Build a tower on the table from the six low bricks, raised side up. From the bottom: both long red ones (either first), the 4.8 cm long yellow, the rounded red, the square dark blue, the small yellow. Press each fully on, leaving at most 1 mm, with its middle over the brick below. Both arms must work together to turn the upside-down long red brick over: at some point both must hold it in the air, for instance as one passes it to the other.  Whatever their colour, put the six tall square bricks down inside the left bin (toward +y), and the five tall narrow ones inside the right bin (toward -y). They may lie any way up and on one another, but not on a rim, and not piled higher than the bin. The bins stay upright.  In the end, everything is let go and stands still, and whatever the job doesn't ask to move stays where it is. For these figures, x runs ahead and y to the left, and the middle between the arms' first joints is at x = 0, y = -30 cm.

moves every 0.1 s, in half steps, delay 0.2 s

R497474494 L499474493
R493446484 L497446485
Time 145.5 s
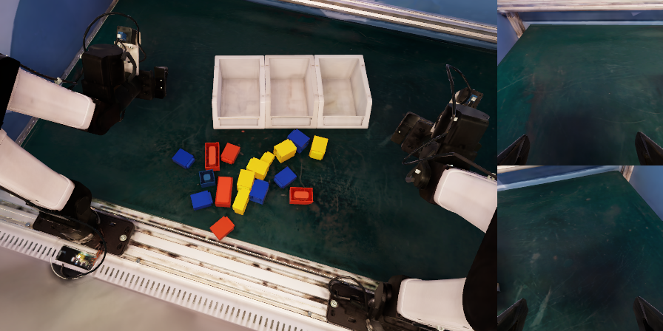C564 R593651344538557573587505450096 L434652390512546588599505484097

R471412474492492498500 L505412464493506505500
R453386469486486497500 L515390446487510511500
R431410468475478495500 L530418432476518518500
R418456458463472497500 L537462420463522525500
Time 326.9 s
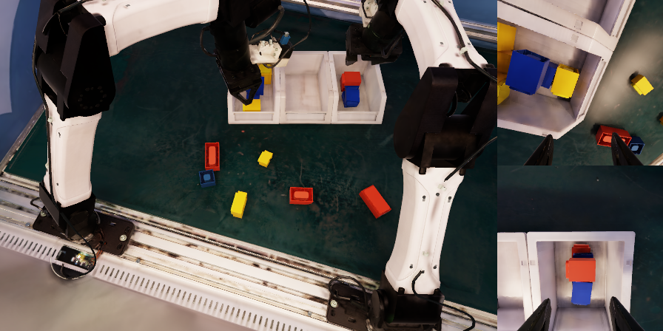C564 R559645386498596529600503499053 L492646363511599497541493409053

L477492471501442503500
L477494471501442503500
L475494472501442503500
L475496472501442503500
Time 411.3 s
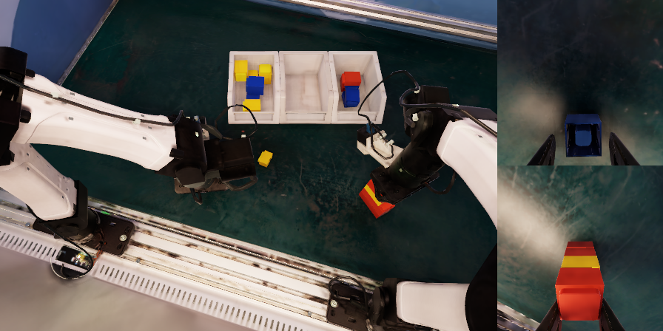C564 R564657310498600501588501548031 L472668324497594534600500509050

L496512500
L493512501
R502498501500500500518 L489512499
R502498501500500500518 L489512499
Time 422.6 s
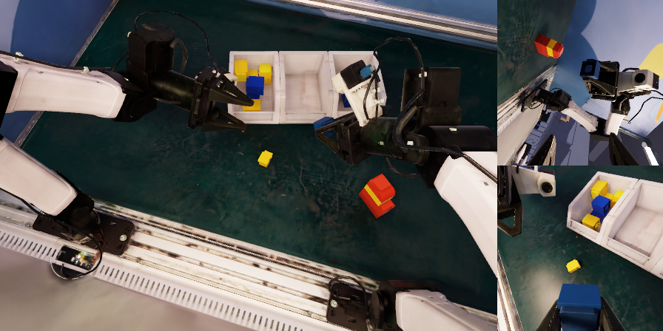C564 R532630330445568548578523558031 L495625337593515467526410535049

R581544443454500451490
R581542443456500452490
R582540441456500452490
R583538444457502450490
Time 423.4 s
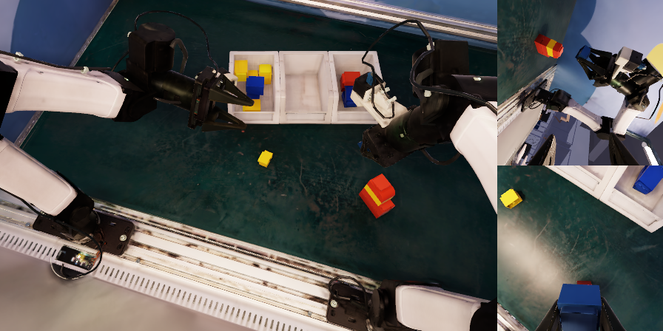C564 R555637324488596526586497551031 L495625337593515467526410535049

R525534452469500489490 L463496509
R513532452471500498490 L464496503
R509536452471500502490 L463496504
R506536453471500502490 L465496505
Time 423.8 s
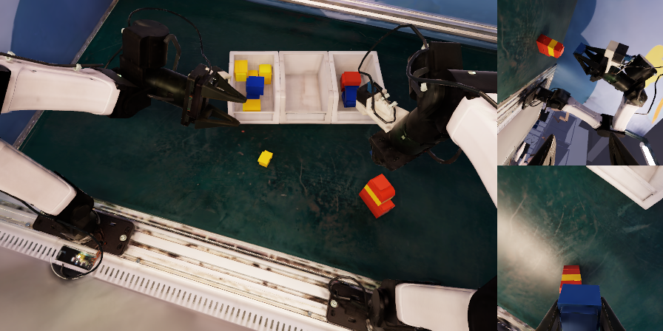C564 R559641322497598519586493550031 L491625338593514468527411537049

R503534454473500503490 L474496501
R501534450473500503490 L478498499
R500536447472500505490 L480498498
R501540445470500504490 L481496501503502499500
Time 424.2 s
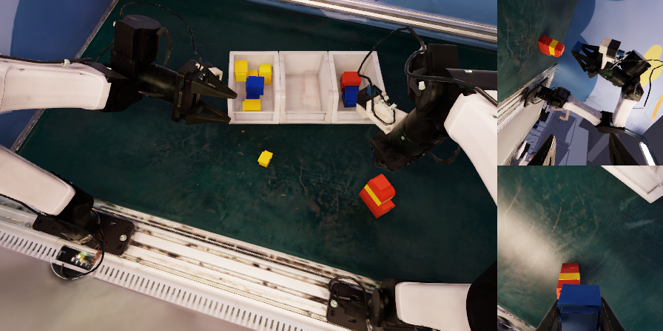C564 R560643322498599516586494550031 L487624340593515468527411536049

R502542444469500505490 L480494503
R501538445470500504490 L483494502
R500530447474500506490 L485498498
R498526451476500505490 L489500496
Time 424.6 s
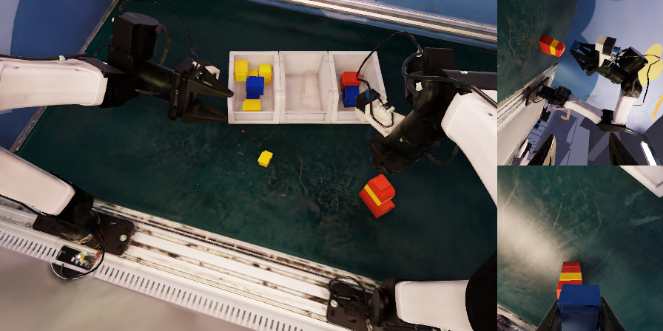C564 R561645321498599512587496550031 L486623341593515468527410535049

R498524451476500505490 L491500495
R498524451476500505490 L490498497
R497522452476500505490 L490498497
R497520457479500504490 L492498498
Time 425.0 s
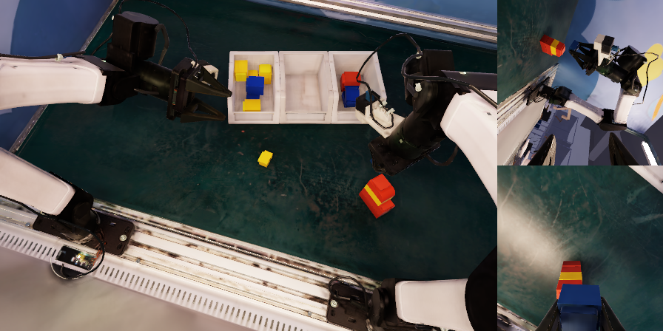C564 R561646320497599511587497549031 L485624341593515467527410535049

R497512468485498503490 L495498497
R497504480492498502490 L499500497
R499500490
R498500496
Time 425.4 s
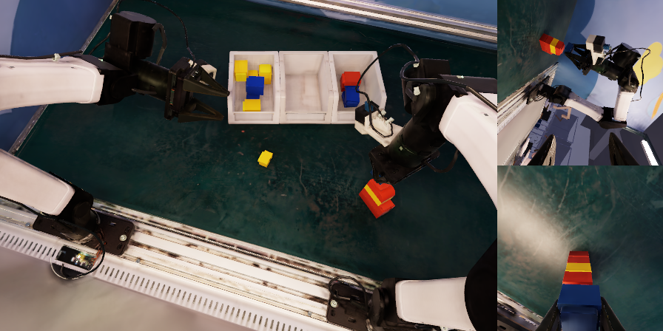C564 R561648315497600502587502550031 L484623340593515467526410535049

hold
hold
hold
hold
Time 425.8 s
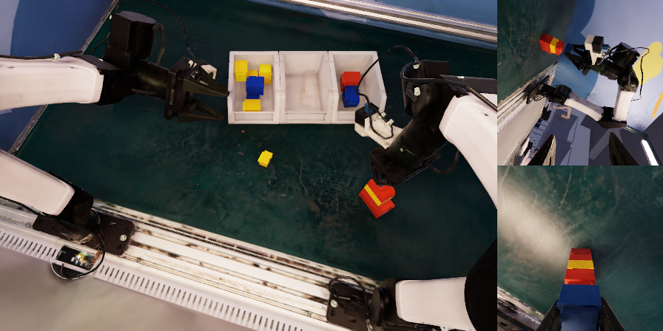C564 R561648315496600502587502550031 L484623340593515467526410535049

R501502498500502500490
R504506493497504501490
R505508491497504501490
R507508492496506500490
R505506496
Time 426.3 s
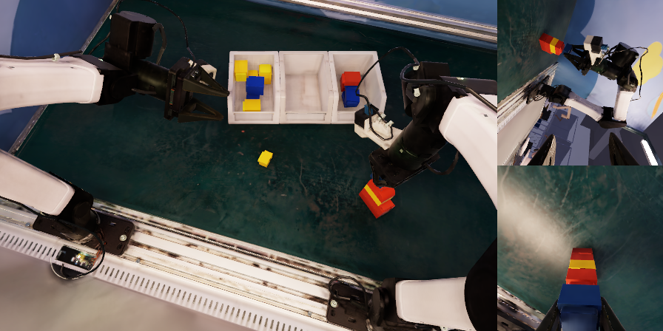C564 R561649314496600501587503549031 L484623340593515467526410535049

R503504499
R503506499
R503506499497502501490
R503508499496502500490
R502510501
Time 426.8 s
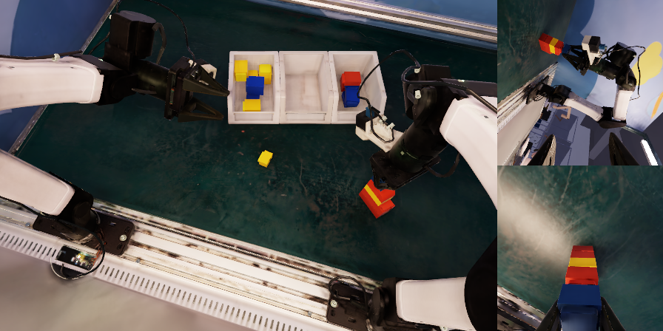C564 R562650313496600500587504549031 L485623340593514467526410535049

R502510501496502500490
R501510503496502500490
R501508503496508500490
R502510504496514500490
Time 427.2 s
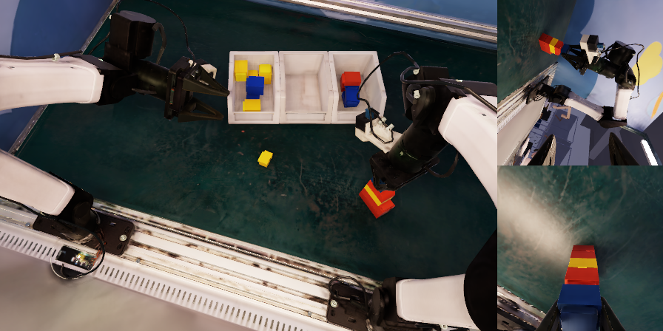C564 R562651313495600498587505548031 L485623340593514467526410535049

R501510503496502500490
R502510501496486500490
R501514498493494501490
R502518497491504500490
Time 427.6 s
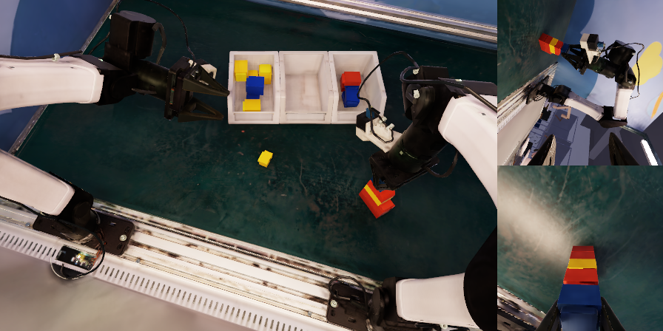C564 R562651313495600498588505548031 L485623340593514467526410535049

R500518496491506500490
R501514494494504499490
R501512494494502499490
R501512494494502499490
